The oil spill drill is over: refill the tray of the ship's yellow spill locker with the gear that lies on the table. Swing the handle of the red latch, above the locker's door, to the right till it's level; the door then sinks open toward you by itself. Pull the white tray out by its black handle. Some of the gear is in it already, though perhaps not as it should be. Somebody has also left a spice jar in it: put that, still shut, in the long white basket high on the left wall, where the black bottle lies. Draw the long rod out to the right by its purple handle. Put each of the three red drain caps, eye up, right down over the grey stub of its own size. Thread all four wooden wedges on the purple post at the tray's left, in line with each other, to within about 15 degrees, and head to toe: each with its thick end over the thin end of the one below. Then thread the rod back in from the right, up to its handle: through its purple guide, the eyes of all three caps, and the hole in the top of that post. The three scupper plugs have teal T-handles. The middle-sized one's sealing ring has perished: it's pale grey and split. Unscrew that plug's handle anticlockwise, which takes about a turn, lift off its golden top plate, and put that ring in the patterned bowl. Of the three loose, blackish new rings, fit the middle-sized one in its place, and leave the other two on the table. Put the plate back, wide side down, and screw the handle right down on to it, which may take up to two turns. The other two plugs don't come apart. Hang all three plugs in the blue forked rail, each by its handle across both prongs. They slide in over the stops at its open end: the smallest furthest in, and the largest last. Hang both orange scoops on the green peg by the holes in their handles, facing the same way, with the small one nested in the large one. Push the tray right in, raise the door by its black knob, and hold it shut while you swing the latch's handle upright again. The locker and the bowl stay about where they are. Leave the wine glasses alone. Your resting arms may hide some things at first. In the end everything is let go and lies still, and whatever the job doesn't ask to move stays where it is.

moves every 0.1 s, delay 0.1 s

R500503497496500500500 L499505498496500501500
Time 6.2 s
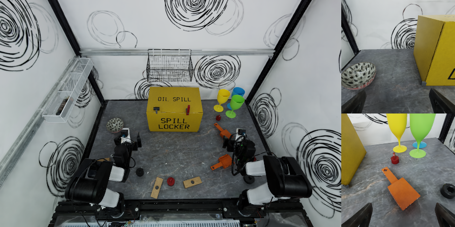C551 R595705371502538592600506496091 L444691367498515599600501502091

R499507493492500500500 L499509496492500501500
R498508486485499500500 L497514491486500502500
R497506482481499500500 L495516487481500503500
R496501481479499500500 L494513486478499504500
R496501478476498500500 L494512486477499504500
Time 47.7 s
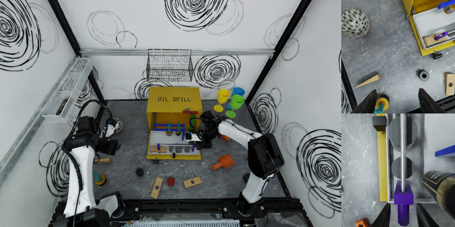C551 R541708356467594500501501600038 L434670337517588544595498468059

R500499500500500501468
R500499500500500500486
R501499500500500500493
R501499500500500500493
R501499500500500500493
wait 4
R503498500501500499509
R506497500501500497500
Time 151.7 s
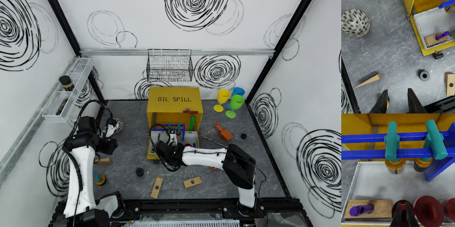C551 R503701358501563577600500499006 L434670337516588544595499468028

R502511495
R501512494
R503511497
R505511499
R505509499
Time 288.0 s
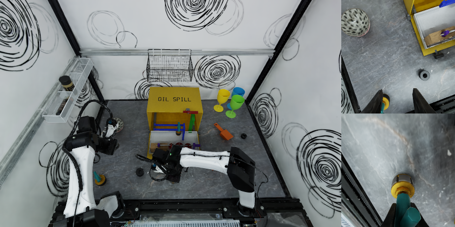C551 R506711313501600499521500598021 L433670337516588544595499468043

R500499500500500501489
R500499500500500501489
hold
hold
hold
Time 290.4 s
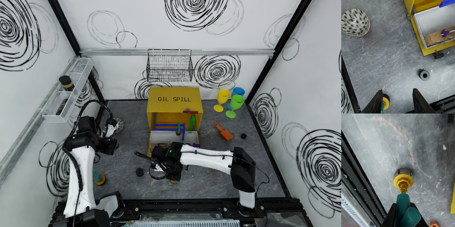C551 R507704312503600498521502598021 L433670337516588544595499468043

R499493502
R500496501
R500498501
hold
hold
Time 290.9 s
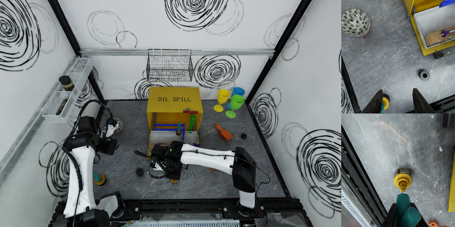C551 R506702313502600498521501598021 L433670337516588544595499468043

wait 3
R506498503501503502490 L506504498
R511495506502505503490 L512507496
R524492509504509504490 L523513492499500501500
R534491513505513505490 L531519488499500501500
R536493515505515504490 L530519488
R536493515504515504490 L528519490499498501500
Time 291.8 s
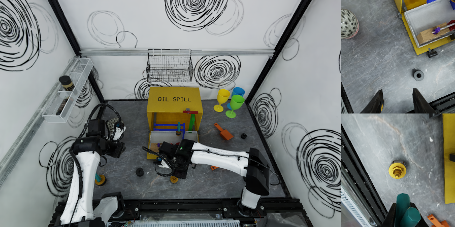C551 R514697314497600502527499596021 L443673334518589543593500462043

R535495514504515504490 L527518492499497501500
R539496513504516503490 L529520492499498501500
R528499509503512502490 L518515495500496501500
R526498510503512502490 L519514495501497501500
R529498510502512502490 L523515495501498501500
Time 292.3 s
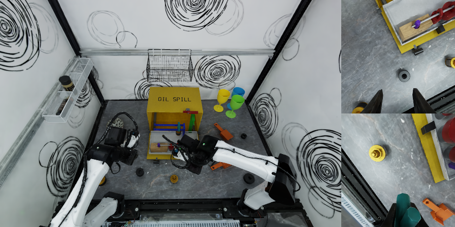C551 R528692319492599508542496591021 L456680330520590539590499456043

R538497512502514503490 L532519491500501501500
R529498509502511502490 L521514494
R528498507502510502490 L520514496501497500500
R530499508501510502490 L523516496501498500500
R537499508501512503490 L532521491500502501500
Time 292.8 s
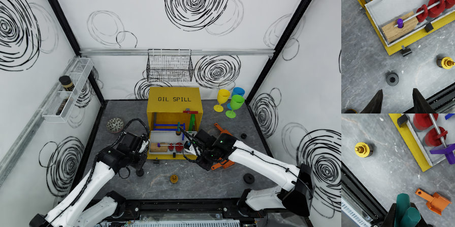C551 R539687323487598515554494584021 L467684326522590538588499452043

R529499507501509502490 L523517495
R527499505501508502490 L523516496500499501505
R528499506500508503490 L525517495500500500505
R534498508500510504490 L532521490499503501500
R525499506500507503490 L522517493
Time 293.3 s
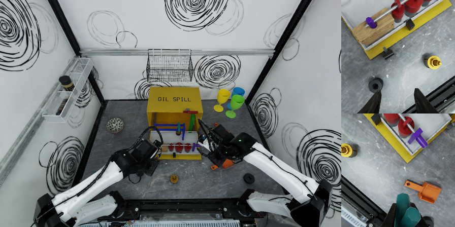C551 R554682328485596523568493573021 L481691321525591533582498443047

R523499505500506504490 L520516495500500501500
R526499507500506505490 L520515495501500501500
R531497509500509506490 L523519492500502502500
R533495510502509506490 L524520490500503503500
R531494511502509506490 L524520492500502503500
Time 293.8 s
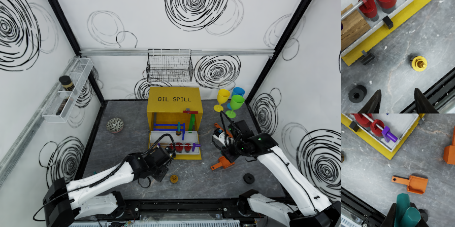C551 R569678333484594531579493560021 L492696316527592529578497437047

R523496510501506506490 L518516495
R522494511502506506490 L518514496501501502500
R520491512503506507490 L518511497501501501500
R515491512503504506490 L514509498
R512491512504503505490 L514506499502500501500
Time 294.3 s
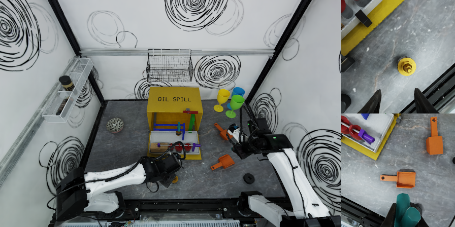C551 R582675336485592536588496547021 L500703311525594524574498433047

R510493511503503505490 L513503500502500500500
R511493511503503505490 L513503500
R511494511502503505490 L509502501502500500500
R507495510502502505490 L506501502
R505497510501502505490 L504500503
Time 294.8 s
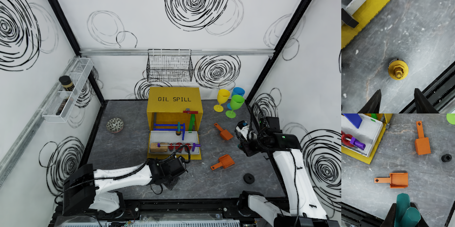C551 R589672338486590541591496541021 L504706309525594523572498431047

R504499510501501504490 L504500503502499501500
R503499510501501504490 L503500502
R504499510501501504490 L502499503
R505499510501502503490 L501499503
R503499510501502503490 L500499503
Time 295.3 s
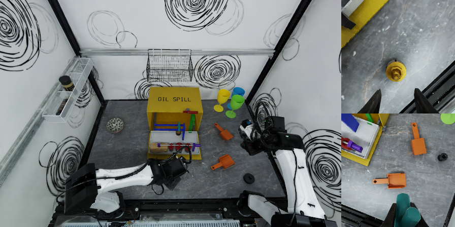C551 R592670338486589543593497537021 L505706309525594522572497431047

R500500509500500503490 L500499503
R499501509500500503490 L500499503
R499501509500500503490 L499500502
R498502508500500503490
R498502508500500503490
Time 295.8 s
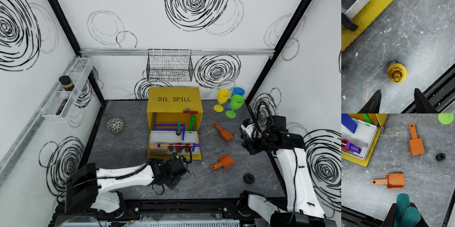C551 R592670339486589543593497536021 L506706310524594524573499431047

R499501507
R499499506
R500498505
R500498503
hold
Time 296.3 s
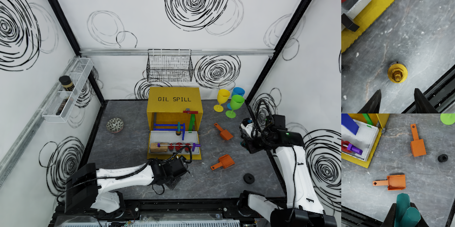C551 R592671341484589542593499537021 L505706310524594525573499432047

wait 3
L501504501
L504507503500501499500
L507514505
L509516507
L508517506501501497500
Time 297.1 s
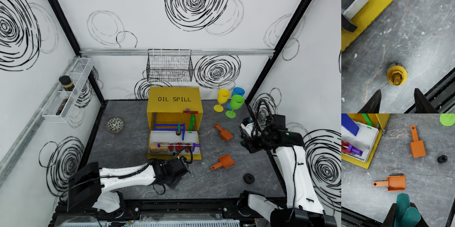C551 R592670341484589543593499537021 L507708311524594525573500431047

L505516505
L504514505501501498500
L504513505
L503513504
L500510503
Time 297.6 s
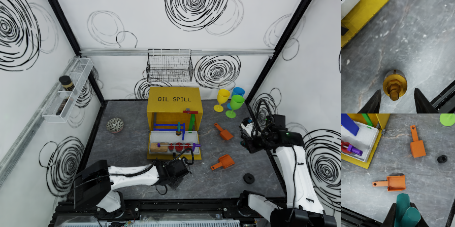C551 R592670341484589543593499537021 L509713312525594525573499431047

L498509502499501500500
L497510502499501501500
L496510501
L496509500
L497506500
